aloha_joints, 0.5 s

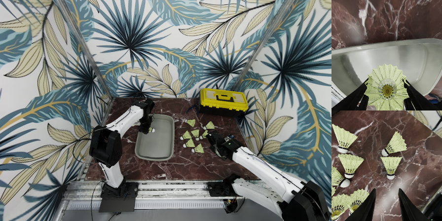R joints 27 63 37 -55 28 72, 200 -292 89, 33 -35 -87, -74 -67 -2, 47. L joints -22 107 89 -69 -1 -102, 336 174 113, 5 1 -100, 98 -17 5, 59. Camera -43 58 798, 62 -2 -78, -1 -100 2
[-0.387, 1.864, 1.545, -1.202, -0.022, -1.782, 0.62, 0.465, 1.094, 0.651, -0.953, 0.496, 1.256, 0.50]

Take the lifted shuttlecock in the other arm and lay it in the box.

[-0.398, 1.897, 1.522, -1.221, -0.094, -1.892, 0.51, 0.470, 1.081, 0.644, -0.974, 0.550, 1.262, 0.51]
